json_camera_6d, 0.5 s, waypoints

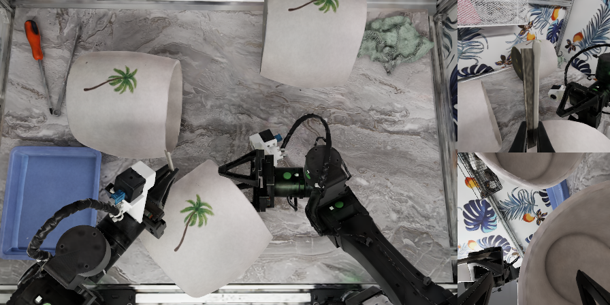R -1 57 706, -99 1 12, 11 53 84, 88. L -96 34 597, 59 -70 41, 80 57 -19, 11. Camera 902, 2 -17 -98
{"right": {"position": [-0.001, 0.057, 0.706], "rotation": [0.058, -0.846, 0.529, 0.108, 0.532, 0.840], "gripper": 0.088}, "left": {"position": [-0.096, 0.034, 0.597], "rotation": [0.101, -0.439, -0.893, 0.803, 0.566, -0.188], "gripper": 0.011}}

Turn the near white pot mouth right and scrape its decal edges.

{"right": {"position": [-0.018, 0.056, 0.700], "rotation": [0.030, -0.858, 0.513, 0.112, 0.512, 0.851], "gripper": 0.084}, "left": {"position": [-0.096, 0.034, 0.597], "rotation": [0.100, -0.440, -0.893, 0.804, 0.565, -0.188], "gripper": 0.000}}
